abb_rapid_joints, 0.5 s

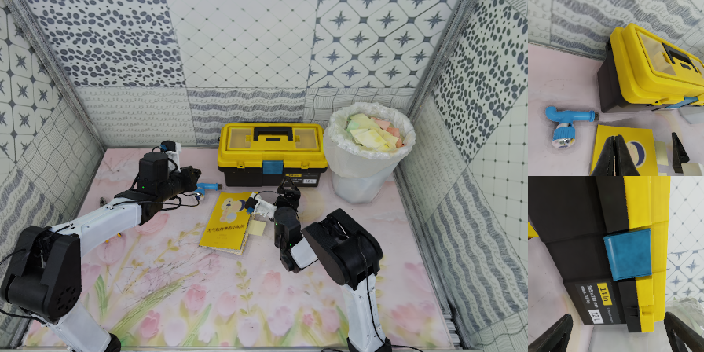R joints 31 119 45 70 33 -78, 464 -127 109, 100 -3 -7, 6 -17 98, 87. L joints -17 98 64 6 10 -26, 478 135 171, 77 -41 -49, -16 -86 48, 0. Camera -111 -64 884, 63 0 -78, 0 -100 0
T_ROB_R: MoveAbsJ [30.7,119.3,44.8,70.5,32.9,-78.1], vmax, fine, tool0;
T_ROB_R: g_MoveTo 87.2;
T_ROB_L: MoveAbsJ [-17.2,97.8,63.8,5.8,9.7,-26.4], vmax, fine, tool0;
T_ROB_L: g_MoveTo 0.0;

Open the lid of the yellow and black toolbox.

T_ROB_R: MoveAbsJ [32.8,122.1,49.9,71.8,34.2,-88.6], vmax, fine, tool0;
T_ROB_L: MoveAbsJ [-17.8,98.9,65.8,4.7,10.8,-27.6], vmax, fine, tool0;
